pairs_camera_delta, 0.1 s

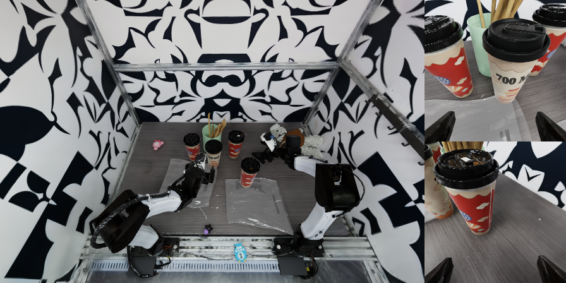R 246 35 955, -71 -18 68, 61 -64 47, 89. L -43 120 888, 24 -46 86, 97 21 -15, 89. Camera 895, 0 -62 -78

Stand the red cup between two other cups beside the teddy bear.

R: position x=-15 y=-4 z=-4 rotation rx=-0.4 ry=-5.1 rz=-4.0 | L: position x=+11 y=-6 z=-4 rotation rx=+0.4 ry=+0.3 rz=-0.8
